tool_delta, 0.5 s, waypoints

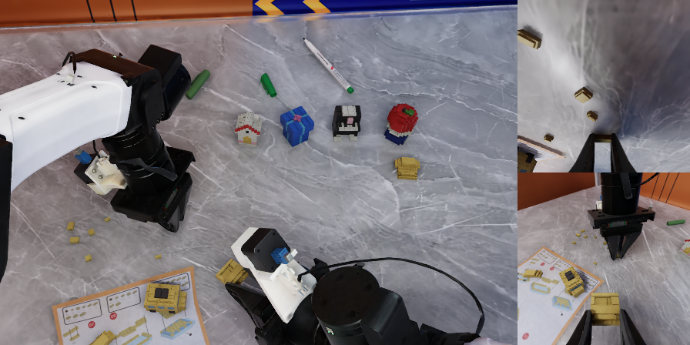R -4 617 253, -70 42 58, 64 -1 77, 26. L -100 687 370, 19 98 -11, 39 3 92, 15. Camera 703, 2 84 54, 100 -2 0

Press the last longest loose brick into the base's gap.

R500500500500500500474 L500495501503500499493
